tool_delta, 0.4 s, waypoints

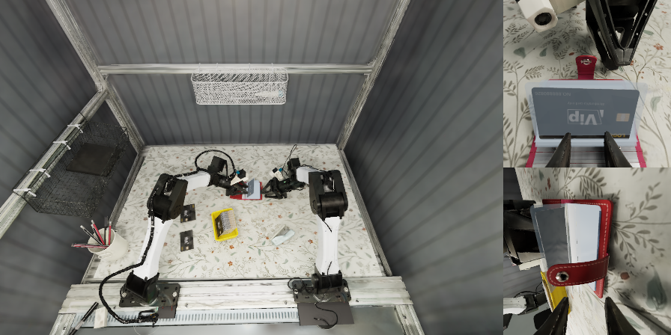R 59 852 528, -82 57 -2, 57 82 -1, 32. L -35 871 565, 86 51 -3, -2 -2 -100, 32. Camera 886, 0 78 63, 100 1 0

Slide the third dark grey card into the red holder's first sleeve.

R500491511496500501502 L500500500500500500501
